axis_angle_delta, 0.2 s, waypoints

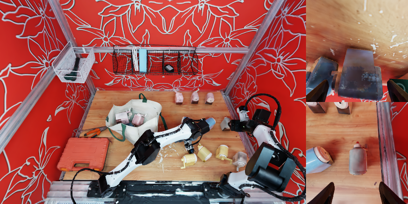R 337 -446 130, 63 1 -78, 1 -100 -1, 69. L 301 -106 71, 50 15 -85, -38 92 -5, 91. Camera -135 67 880, 65 0 -76, 0 -100 0

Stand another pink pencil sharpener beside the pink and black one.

right position: 0.0 0.0 0.0; rotation: -0.57 0.57 -0.59 0.1; gripper: 7.0
left position: -1.4 -0.4 5.3; rotation: -0.97 -0.23 0.05 2.6; gripper: 9.1
